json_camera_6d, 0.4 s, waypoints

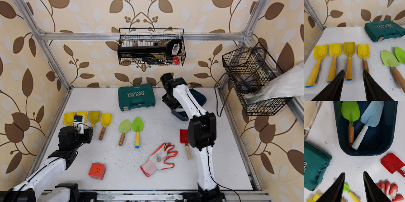R 116 31 959, 9 42 90, 64 67 -37, 42. L -351 151 887, 6 -33 94, 100 4 -5, 46. Camera 889, -1 -64 -76
{"right": {"position": [0.116, 0.031, 0.959], "rotation": [0.762, -0.614, 0.208, 0.642, 0.670, -0.372], "gripper": 0.042}, "left": {"position": [-0.351, 0.151, 0.887], "rotation": [0.024, -0.942, -0.334, 0.998, 0.041, -0.046], "gripper": 0.046}}

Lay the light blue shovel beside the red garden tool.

{"right": {"position": [0.199, 0.024, 1.020], "rotation": [0.954, -0.299, -0.011, 0.256, 0.833, -0.491], "gripper": 0.043}, "left": {"position": [-0.351, 0.151, 0.887], "rotation": [0.022, -0.943, -0.333, 0.998, 0.040, -0.045], "gripper": 0.046}}
